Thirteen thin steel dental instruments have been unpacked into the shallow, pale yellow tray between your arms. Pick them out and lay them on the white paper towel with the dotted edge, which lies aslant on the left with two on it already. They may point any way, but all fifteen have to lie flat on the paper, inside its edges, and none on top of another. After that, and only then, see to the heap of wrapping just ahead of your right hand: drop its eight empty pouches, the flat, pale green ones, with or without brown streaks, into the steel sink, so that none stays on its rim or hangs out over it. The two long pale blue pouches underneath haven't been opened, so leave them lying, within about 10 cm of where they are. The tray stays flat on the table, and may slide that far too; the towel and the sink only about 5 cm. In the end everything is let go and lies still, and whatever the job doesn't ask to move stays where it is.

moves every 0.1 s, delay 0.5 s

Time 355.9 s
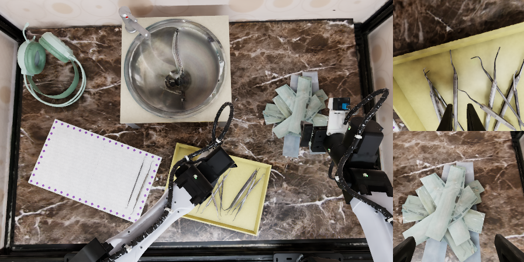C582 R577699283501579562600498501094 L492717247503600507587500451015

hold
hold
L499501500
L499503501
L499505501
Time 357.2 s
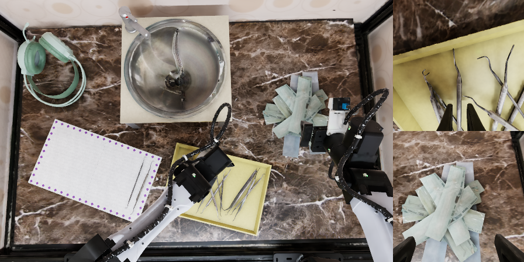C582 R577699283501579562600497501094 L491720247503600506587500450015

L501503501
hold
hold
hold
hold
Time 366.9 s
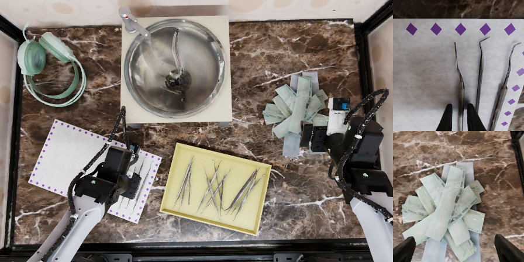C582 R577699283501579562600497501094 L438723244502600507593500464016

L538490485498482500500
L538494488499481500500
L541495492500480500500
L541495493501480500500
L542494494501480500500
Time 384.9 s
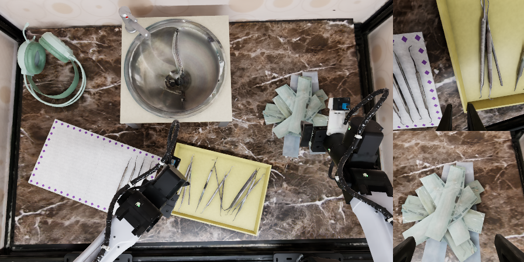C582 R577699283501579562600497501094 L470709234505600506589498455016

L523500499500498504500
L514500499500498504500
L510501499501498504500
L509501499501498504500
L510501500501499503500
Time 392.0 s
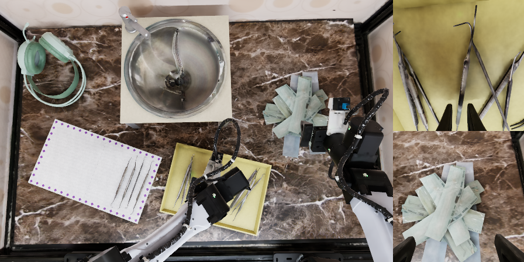C582 R577699283501579562600497501094 L496720236495600506594506466016

L508494505501501494500
L508492506501501494500
L509491506501501494500
L509491506501501494500
L509491506501501494500
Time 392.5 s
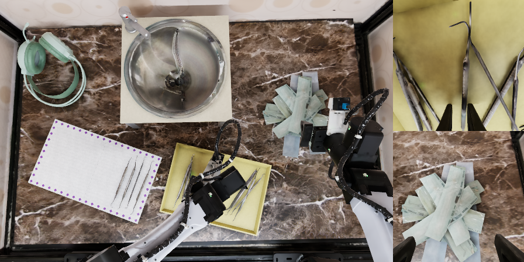C582 R577699283501579562600497501094 L495722236496600506592506461016

L508492505501501494500
L506492505501500495500
L505492503501500496500
L503494502
L502497501
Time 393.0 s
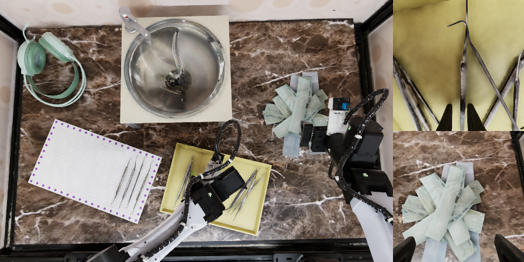C582 R577699283501579562600497501094 L496722237498600506592504460016

hold
hold
hold
L500501501
L499502501
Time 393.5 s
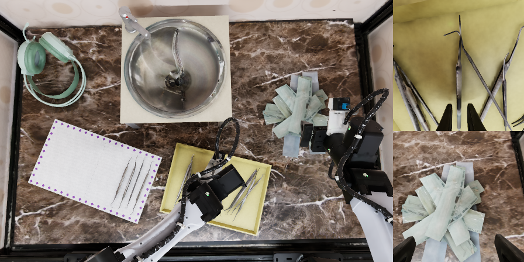C582 R577699283501579562600497501094 L497720238502600506592501460016

L499505501
L499507501
L498509500
L497511499
L496511498
L495511497
L494511496499500503500
L493511496498500503500
L493512495498500503500
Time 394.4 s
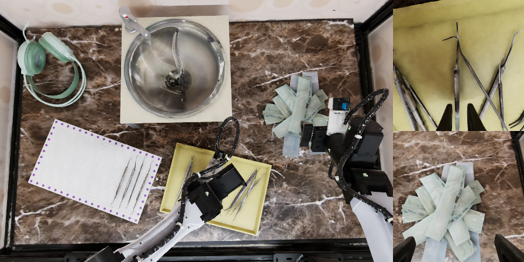C582 R577699283501579562600497501094 L498720239504600508592499460016

L493512495498500504500
L494510496498500503500
L496508497
L496508498
L497507498
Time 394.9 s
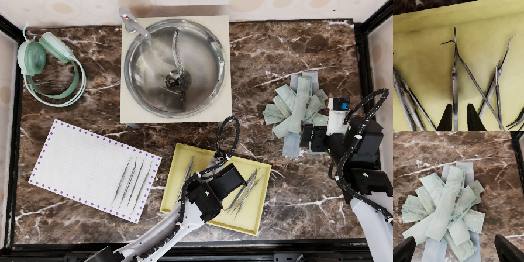C582 R577699283501579562600497501094 L499720239505600508592499460016

L499504499
hold
hold
hold
L500499500501500500484
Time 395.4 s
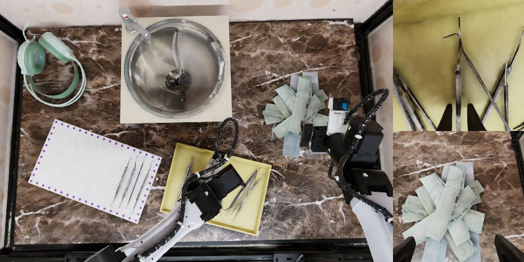C582 R577699283501579562600497501094 L497722238503600507592500460016

L500499501501500500484
L500499500501500500493
L500499500501500500493
L500500500500500500493
hold
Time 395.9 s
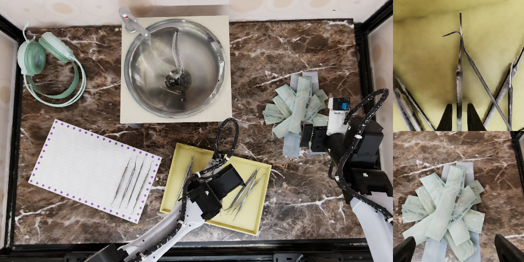C582 R577699283501579562600497501094 L497723238502600506592500460008

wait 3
L500486501
L499473501
L486460501
L474448504
L462455505
L454471503501499499493
L452490498
L454498497
L457496500
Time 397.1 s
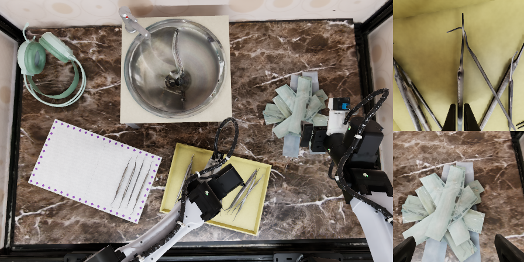C582 R577699283501579562600497501094 L494717238502600506592501460008

L461492503501502498493
L463491506502502497493
L464492506502503497493
L464494504502503497493
L464494503502503497493
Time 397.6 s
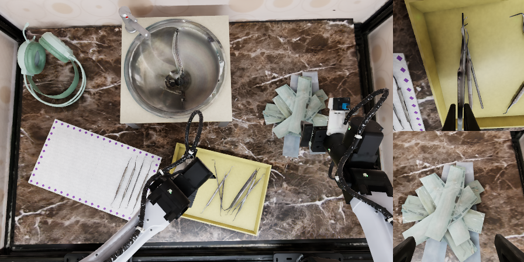C582 R577699283501579562600497501094 L474713239499600505593503464008

L464494504502503496493
L465495504502504496493
L464495504502504496493
L464496504501504497493
L465496504501504497493
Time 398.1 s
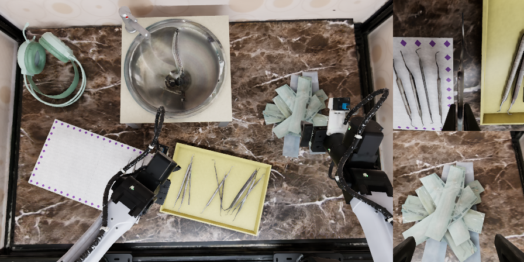C582 R577699283501579562600497501094 L456712241499600505594503466008

L468501504502505497493
L473505503502505497493
L478507504502505496493
L484505506503505496493
L492502507503505496493
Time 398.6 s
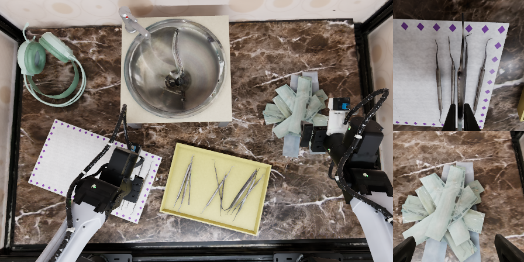C582 R577699283501579562600497501094 L438713243499600505595503468008

L499504506503504497493
L502507505502503497493
L503509503501502497493
L502509503501502497493
L502509504501501497493
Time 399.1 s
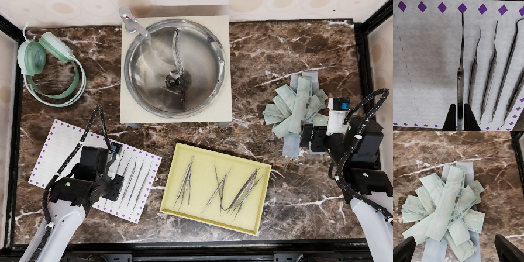C582 R577699283501579562600497501094 L426716243499600505594502467008

L502508505501501497493
L503508505501501497493
L503506504501501497493
L503504503501501497493
L503501503501500497493
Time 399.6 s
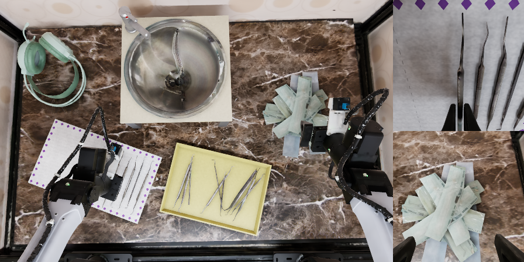C582 R577699283501579562600497501094 L426720243500600506594502465008

L504500503
L504500503
L504500502
L504500502
L503499502
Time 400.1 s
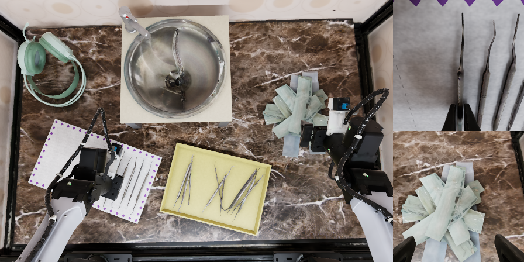C582 R577699283501579562600497501094 L425722243500600506593503464008

L502499502
L501499502
L501499502
L500499502
L500498502
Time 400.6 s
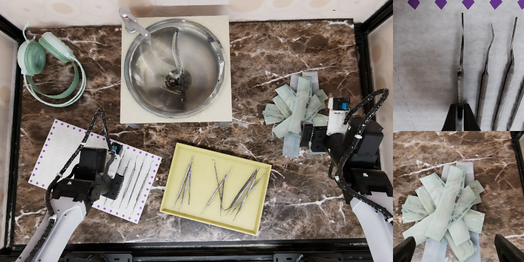C582 R577699283501579562600497501094 L426723243501600506593501464008

L500498502
L500498502
L500498502
L500498502
L500499502
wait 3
L500500500500501500514
L500500500500501500509
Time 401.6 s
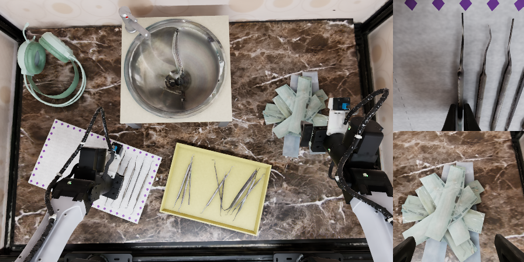C582 R577699283501579562600497501094 L426722244502600506594500465007

L500500500500500500506
hold
hold
hold
hold
hold
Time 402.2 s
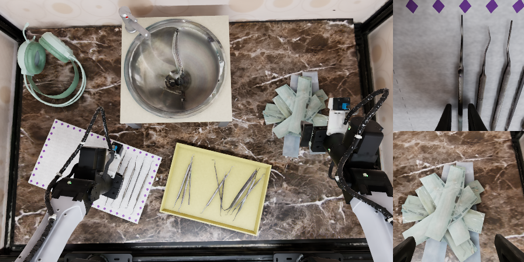C582 R577699283501579562600497501094 L426722244502600507593500464016

hold
L500486500
L500471500
L515459498500496500500
L529453494500492500500
L541469487498490500500
L542485483496488501500
L538498483496486502500
